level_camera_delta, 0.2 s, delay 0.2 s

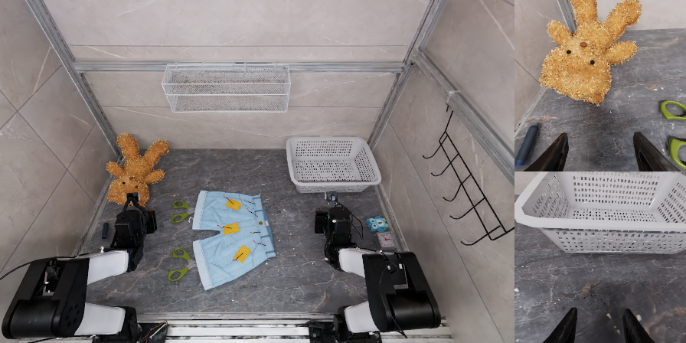R 250 799 490, 6 47 88, 100 -7 -3, 45. L -408 794 477, -30 45 84, 95 16 26, 64. Camera 883, 0 76 65, 100 -1 0

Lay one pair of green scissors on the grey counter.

R508489505471475474477 L520503511468522520499
